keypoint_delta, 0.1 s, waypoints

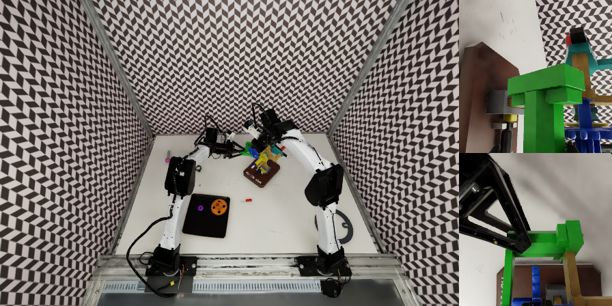R 106 692 600, -40 84 37, 67 0 74, 5. L 50 765 626, 97 24 1, 24 -95 -19, 42. Camera 881, -1 78 63, 100 2 0

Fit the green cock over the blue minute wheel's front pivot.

R500500500504500503496500496 L480491498501494503499502505
